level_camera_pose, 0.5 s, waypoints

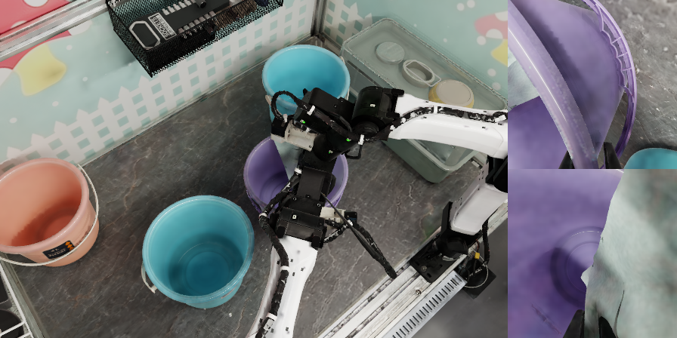R 110 775 484, -38 92 15, 37 0 93, 9. L 83 800 377, 1 84 54, -2 54 -84, 13. Camera 962, 0 86 52, 100 0 0
R527694371462592515537500593009 L521700344501584554498554416013

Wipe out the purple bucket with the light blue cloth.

R535702373492598519548487587000 L521700345501584554498554416000
